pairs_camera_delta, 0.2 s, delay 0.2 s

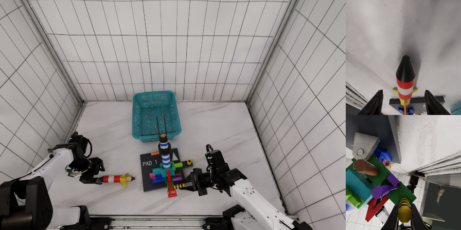R 41 296 746, -85 36 39, 18 89 -42, 15. L -337 288 835, 31 62 72, 0 -76 65, 55. Camera 886, 0 -65 -76

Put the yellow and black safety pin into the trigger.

R: position x=+1 y=-1 z=-1 rotation rx=-0.1 ry=-0.1 rz=+0.2 grip=+10
